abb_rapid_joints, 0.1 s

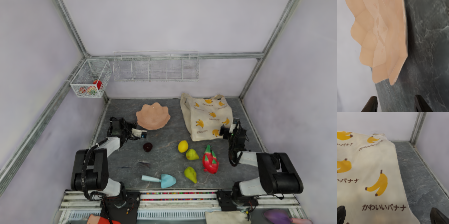R joints 0 83 20 45 15 -1, 376 -350 118, 91 -27 -31, -25 -96 11, 96. L joints 2 86 40 6 19 105, 398 266 102, 74 -29 -61, -57 21 -79, 41. Camera -121 49 882, 64 0 -77, -1 -100 -1
T_ROB_R: MoveAbsJ [-0.3,83.2,19.8,44.8,15.3,-1.2], vmax, fine, tool0;
T_ROB_R: g_MoveTo 96.2;
T_ROB_L: MoveAbsJ [2.4,86.0,40.2,6.3,18.9,104.6], vmax, fine, tool0;
T_ROB_L: g_MoveTo 40.9;

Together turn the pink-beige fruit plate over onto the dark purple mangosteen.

T_ROB_L: MoveAbsJ [2.1,84.5,38.0,9.0,21.4,107.7], vmax, fine, tool0;
